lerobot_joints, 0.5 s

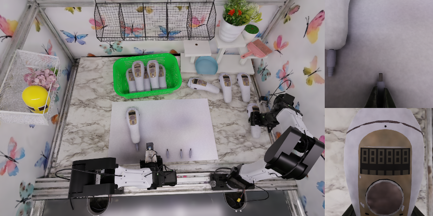R joints -34 94 60 -43 -5 -25, 279 -472 57, 24 -4 -97, -14 -99 0, 57. L joints -87 98 41 -33 -46 -91, 132 74 17, 72 4 -69, 5 -100 0, 9. Camera -39 40 894, 44 -3 -90, -3 -100 2
{"right_j1.pos": -34.0, "right_j2.pos": 94.1, "right_j3.pos": 59.6, "right_j4.pos": -42.8, "right_j5.pos": -5.4, "right_j6.pos": -25.4, "right_grip.pos": 59, "left_j1.pos": -87.2, "left_j2.pos": 98.4, "left_j3.pos": 40.8, "left_j4.pos": -33.1, "left_j5.pos": -46.3, "left_j6.pos": -91.0, "left_grip.pos": 10}

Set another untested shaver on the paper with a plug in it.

{"right_j1.pos": -22.1, "right_j2.pos": 83.8, "right_j3.pos": 55.3, "right_j4.pos": -44.8, "right_j5.pos": -3.5, "right_j6.pos": -15.2, "right_grip.pos": 17, "left_j1.pos": -87.2, "left_j2.pos": 98.4, "left_j3.pos": 40.8, "left_j4.pos": -33.1, "left_j5.pos": -46.3, "left_j6.pos": -91.0, "left_grip.pos": 0}
